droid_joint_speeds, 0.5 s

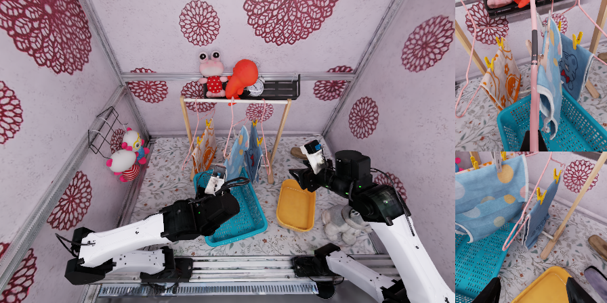R joints 21 54 77 -56 -7 -8, 239 -184 370, 74 42 -53, 52 -85 6, 61. L joints -74 63 69 -49 -58 -29, 206 96 341, 93 -13 -34, -20 -96 -18, 3. Camera -129 63 896, 64 0 -76, -1 -100 0

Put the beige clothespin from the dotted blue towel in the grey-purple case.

[0.81, -0.03, -0.71, 1.57, 0.60, 0.48, 0.36, 0.01, 0.00, -0.01, 0.01, 0.00, 0.01, 1.00]
